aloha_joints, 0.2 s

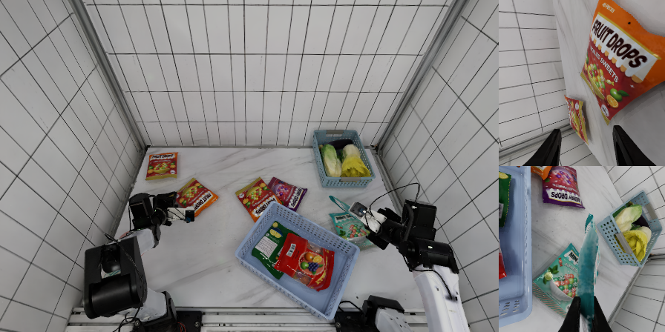R joints -12 46 46 -46 -20 -63, 250 -298 194, 71 21 -67, 64 -58 50, 11. L joints 17 85 31 23 26 105, 385 339 91, 86 -22 -47, -46 11 -88, 46. Camera -126 55 890, 65 0 -76, 0 -100 0
[0.290, 1.490, 0.535, 0.401, 0.458, 1.841, 0.50, -0.203, 0.797, 0.810, -0.809, -0.351, -1.095, 0.12]

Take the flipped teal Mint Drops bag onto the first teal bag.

[0.303, 1.626, 0.572, 0.328, 0.495, 1.973, 0.50, -0.259, 0.689, 0.644, -0.581, -0.324, -1.332, 0.00]
